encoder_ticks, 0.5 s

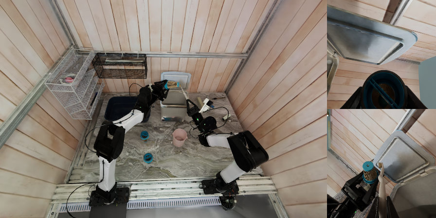R joints 18 93 34 78 -3 53, 418 -162 271, 89 34 29, 44 -48 -76, 9. L joints -29 119 90 36 18 -110, 525 -38 310, 69 -72 11, 14 28 95, 56. Camera -92 52 865, 61 -8 -79, -9 -100 3
2251,3108,2431,2933,2009,2650,9,1722,3396,3071,2456,2249,798,56

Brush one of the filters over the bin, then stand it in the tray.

2280,3104,2429,2927,1993,2646,0,1668,3393,3069,2447,2192,806,16
